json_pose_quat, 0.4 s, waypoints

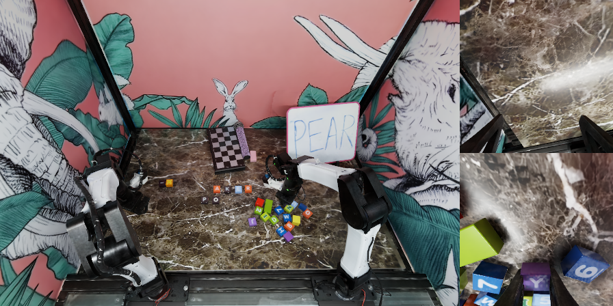R 317 -161 16, -1 0 -100, 79 -61 0, 29. L 248 424 100, 8 -3 -100, -34 -94 0, 92. Camera -123 87 863, 64 -2 -77, -1 -100 2
{"right": {"position": [0.317, -0.161, 0.016], "rotation": [0.000, 0.897, 0.443, -0.005], "gripper": 0.029}, "left": {"position": [0.248, 0.424, 0.100], "rotation": [0.007, 0.984, -0.174, 0.040], "gripper": 0.092}}

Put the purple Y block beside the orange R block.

{"right": {"position": [0.317, -0.162, 0.053], "rotation": [0.004, 0.897, 0.441, -0.008], "gripper": 0.019}, "left": {"position": [0.249, 0.423, 0.099], "rotation": [0.008, 0.984, -0.173, 0.042], "gripper": 0.093}}
